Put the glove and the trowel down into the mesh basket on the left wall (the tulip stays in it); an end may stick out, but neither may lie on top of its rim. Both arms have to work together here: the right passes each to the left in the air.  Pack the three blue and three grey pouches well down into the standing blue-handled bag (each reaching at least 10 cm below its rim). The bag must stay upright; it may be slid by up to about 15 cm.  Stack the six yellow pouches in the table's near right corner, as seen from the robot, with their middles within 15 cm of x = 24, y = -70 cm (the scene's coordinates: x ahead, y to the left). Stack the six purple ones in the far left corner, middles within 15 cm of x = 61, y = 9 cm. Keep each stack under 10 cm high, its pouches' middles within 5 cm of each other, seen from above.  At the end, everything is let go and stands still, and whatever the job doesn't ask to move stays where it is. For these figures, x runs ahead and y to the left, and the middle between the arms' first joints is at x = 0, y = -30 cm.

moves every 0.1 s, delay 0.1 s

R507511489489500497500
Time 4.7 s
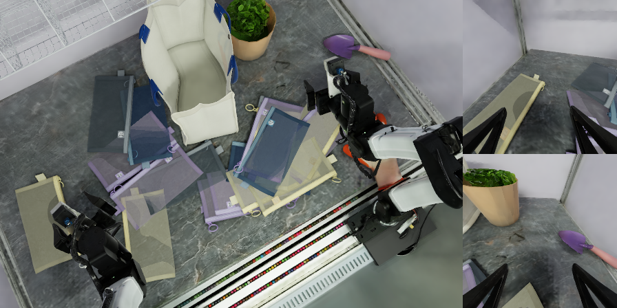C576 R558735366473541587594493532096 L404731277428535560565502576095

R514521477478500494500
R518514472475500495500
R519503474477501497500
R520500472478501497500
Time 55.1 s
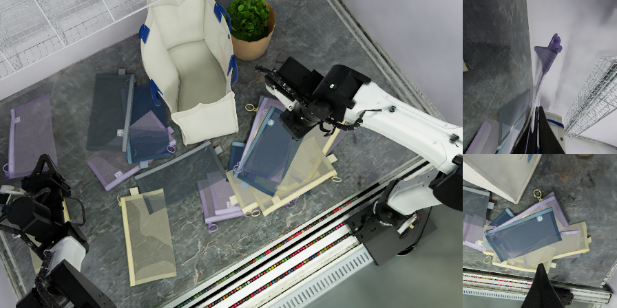C576 R534715326488598515576499565000 L386728310467525591486403522002

L478521528503486501500
L485517518499492501500
L488516515498495501500
L492517510500497501500
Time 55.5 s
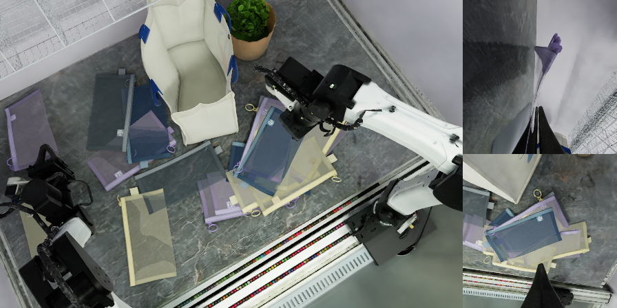C576 R534715326488598515576499565000 L381736317457526587482404520002

L494519509501498502500
L496517507502498502518
L496511506502498503518
L497507506502498503512
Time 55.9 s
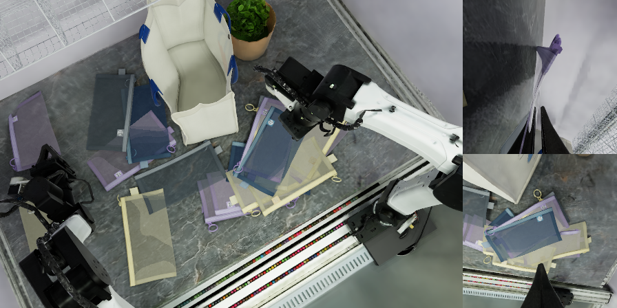C576 R534715326488598515576499565000 L380741318457529586481405523014

L497500506503498504500
L500517501490500498500
L504536495477501493500
L501525500477501494500
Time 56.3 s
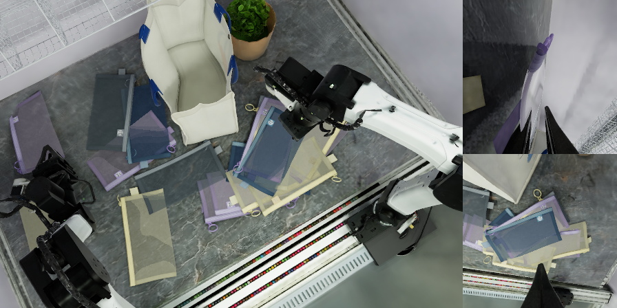C576 R534715326488598515576499565000 L381746317458535584477407528020

L495501506483501499500
L494491508490500502500
L496491506495500504500
L497492505498500504500
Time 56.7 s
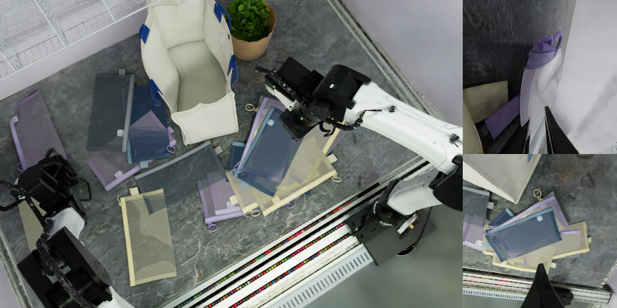C576 R534715326488598515576499565000 L381750317463552577472415544020

L497491506500500505500
L496490507500499505500
L496490507501499505500
L496490506501499504500
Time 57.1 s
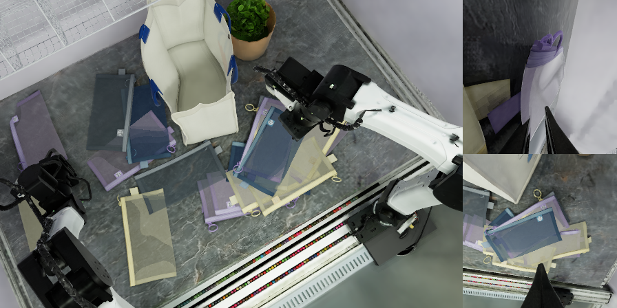C576 R534715326488598515576499565000 L381751317463554576472416546020

L496490505502500504500
L495491504502500503500
L497493503502500502500
L498494502
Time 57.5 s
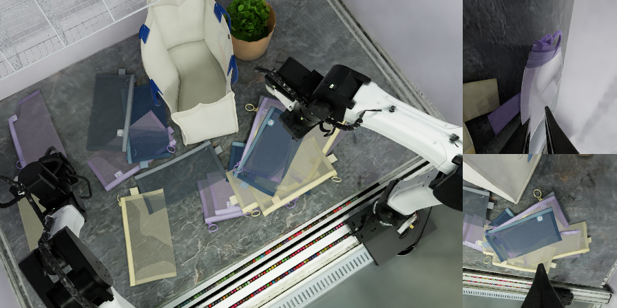C576 R534715326488598515576499565000 L381750318461553575474415546020

L499496501
L499496501
L499496501
L499497501
L499498501
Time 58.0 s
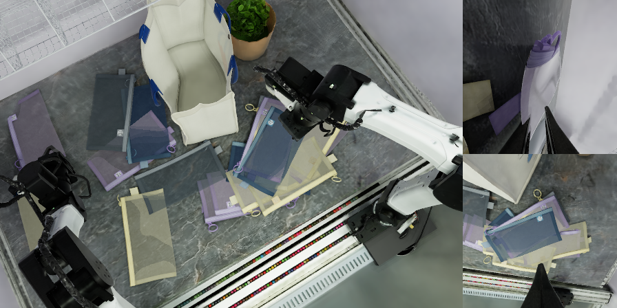C576 R534715326488598515576499565000 L380749318461552576475415546020

hold
hold
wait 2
L507499488
L514498476
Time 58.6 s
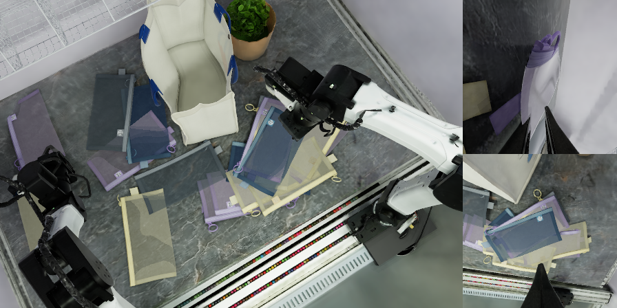C576 R534715326488598515576499565000 L380748318460551576475414545020

L522491469498502498500
L524486468496504497500
R493504486507486503500 L524482475495512497505
R487508472514471506500 L527485477493520496505
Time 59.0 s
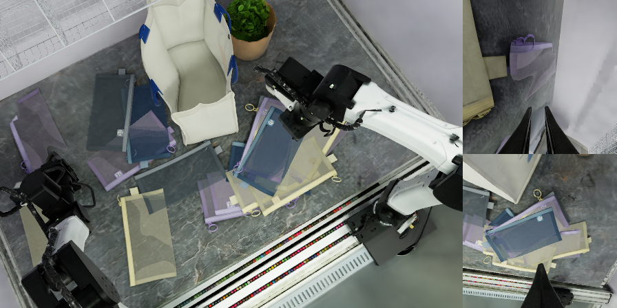C576 R534715326488598515576499565000 L386741312462550578477413544021

R474515463516459506500 L532499477492527494505
R460516469517456506500 L538511474490532491500
R443519483515458503500 L541518473490534490500
R435523490513460500500 L541517473491535490500
